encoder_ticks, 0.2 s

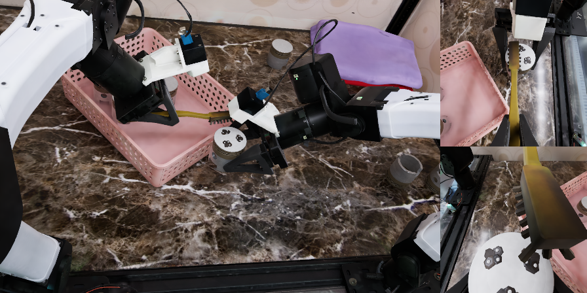R joints 41 81 45 -10 -39 -33, 195 9 138, -2 83 -55, 100 1 -1, 55. L joints -19 71 67 -67 40 57, 200 119 219, 2 -69 -73, -99 -10 7, 10. Camera -251 195 703, 61 -23 -76, -13 -97 19
2520,2965,2557,1937,1602,1676,55,1830,2861,2816,1283,2504,2693,10

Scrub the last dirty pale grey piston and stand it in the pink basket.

2518,2965,2557,1933,1606,1676,14,1780,2864,2762,1367,2479,2599,0
